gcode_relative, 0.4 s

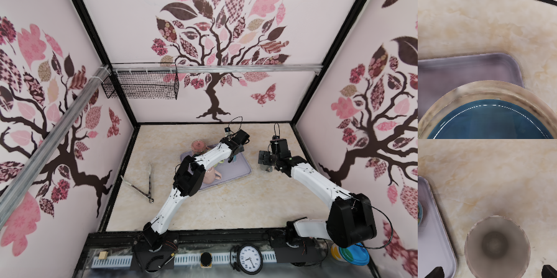R 353 -264 135, 66 -9 -75, -15 -99 -1, 92. L 467 -72 81, 66 -5 -75, 12 -98 17, 86. Camera -138 75 877, 64 -2 -76, -3 -100 0

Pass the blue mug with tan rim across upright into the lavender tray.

T1 G91 G1 X36.9 Y34.4 Z56.6 A21.6 B9.0 C7.6 S93.6
T2 G91 G1 X10.8 Y-13.3 Z14.7 A-20.7 B-4.3 C9.1 S66.3
